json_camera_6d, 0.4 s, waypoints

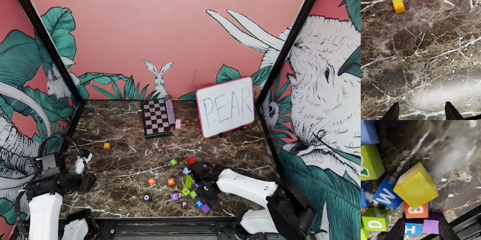R 117 351 842, -2 64 77, 71 55 -44, 40. L -376 237 777, 7 19 98, 98 18 -11, 54. Camera 910, 2 -63 -78
{"right": {"position": [0.117, 0.351, 0.842], "rotation": [0.706, -0.535, 0.463, 0.708, 0.551, -0.442], "gripper": 0.040}, "left": {"position": [-0.376, 0.237, 0.777], "rotation": [0.193, -0.966, 0.170, 0.978, 0.176, -0.107], "gripper": 0.054}}

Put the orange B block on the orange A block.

{"right": {"position": [0.114, 0.361, 0.859], "rotation": [0.707, -0.539, 0.458, 0.707, 0.556, -0.437], "gripper": 0.040}, "left": {"position": [-0.376, 0.236, 0.777], "rotation": [0.194, -0.966, 0.170, 0.978, 0.177, -0.107], "gripper": 0.054}}
